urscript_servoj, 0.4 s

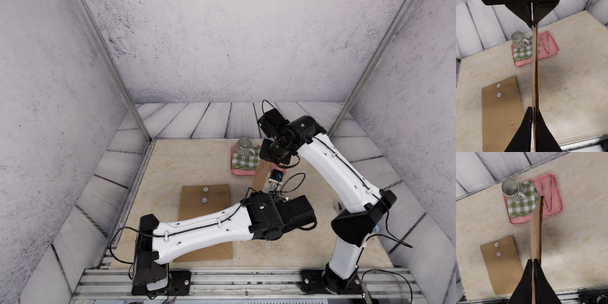R joints 36 110 126 -85 13 50, 363 -97 285, 43 3 -90, -27 -95 -16, 1. L joints -76 103 103 -70 -44 -48, 209 -50 261, 73 -7 -67, -26 -95 -18, 1. Camera -61 60 802, 66 0 -75, 0 -100 -1
servoj([0.6294, 1.9184, 2.2070, -1.4869, 0.2271, 0.8748]) # right
rq_move(253) # right
servoj([-1.3283, 1.7997, 1.7999, -1.2192, -0.7620, -0.8313]) # left
rq_move(252) # left

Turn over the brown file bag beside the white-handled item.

servoj([0.6327, 1.9173, 2.2064, -1.4843, 0.2255, 0.8821]) # right
rq_move(168) # right
servoj([-1.3260, 1.7960, 1.7908, -1.2066, -0.7551, -0.8046]) # left
rq_move(255) # left
